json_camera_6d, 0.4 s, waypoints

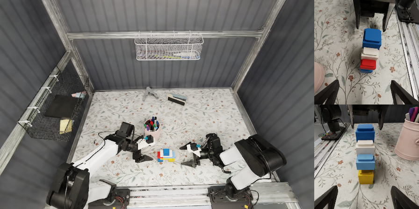R 141 286 840, -96 18 22, 0 -76 65, 82. L -37 252 809, 79 39 48, 7 71 -70, 79. Camera 889, -1 -63 -77
{"right": {"position": [0.141, 0.286, 0.840], "rotation": [-0.281, -0.623, -0.730, 0.003, -0.761, 0.648], "gripper": 0.082}, "left": {"position": [-0.037, 0.252, 0.809], "rotation": [0.613, -0.583, -0.534, 0.075, 0.715, -0.695], "gripper": 0.079}}

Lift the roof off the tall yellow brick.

{"right": {"position": [0.141, 0.286, 0.841], "rotation": [-0.282, -0.622, -0.730, 0.003, -0.762, 0.648], "gripper": 0.082}, "left": {"position": [-0.041, 0.278, 0.834], "rotation": [0.268, -0.627, -0.732, -0.013, 0.757, -0.653], "gripper": 0.084}}
